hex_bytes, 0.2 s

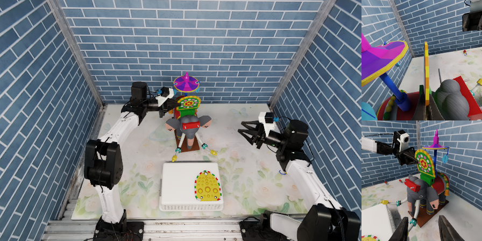R 266 581 449, -87 6 50, 50 1 87, 40. L -3 579 580, 97 14 20, 16 26 -95, 4. Camera 882, 1 77 64, 100 -1 0

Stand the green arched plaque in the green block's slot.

8008008008008008009157F37F28027E17FA78EFFF
